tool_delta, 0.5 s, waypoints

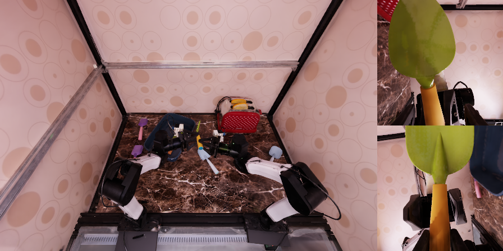R 64 663 437, -94 6 33, 1 99 -15, 23. L 38 658 466, 95 0 31, 0 -100 0, 54. Camera 905, 0 77 64, 100 0 0

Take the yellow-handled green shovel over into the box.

R500501500500500500477 L511488527503504497457
